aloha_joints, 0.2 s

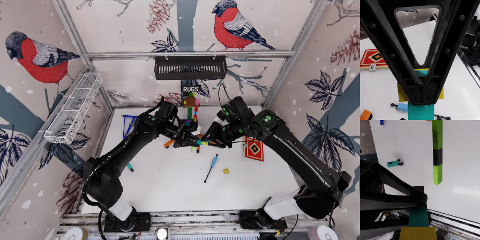R joints 39 84 98 -70 -21 56, 233 -42 320, 19 63 -76, -13 -75 -65, 25. L joints -30 93 86 -50 60 61, 247 -9 288, -19 -88 -44, -96 27 -12, 20. Camera -126 65 876, 65 -1 -76, -2 -100 -1
[-0.530, 1.616, 1.498, -0.879, 1.040, 1.062, 0.22, 0.684, 1.459, 1.712, -1.224, -0.369, 0.984, 0.28]

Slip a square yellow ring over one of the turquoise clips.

[-0.533, 1.616, 1.496, -0.859, 1.048, 1.064, 0.00, 0.686, 1.465, 1.710, -1.216, -0.360, 0.989, 0.00]
